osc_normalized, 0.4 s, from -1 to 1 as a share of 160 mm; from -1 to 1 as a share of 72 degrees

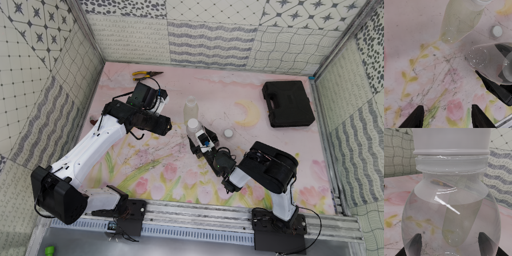R 298 31 117, 82 58 -1, 57 -80 19, 62. L 279 157 193, 33 -34 -88, -36 -91 21, 52. Camera -98 26 920, 46 3 -89, 8 -100 1

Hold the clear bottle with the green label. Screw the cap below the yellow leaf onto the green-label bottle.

[0.424, -0.303, -0.058, 0.049, 0.060, 0.012, 0.50, 0.117, -0.070, -0.180, -0.113, -0.161, -0.050, -0.21]
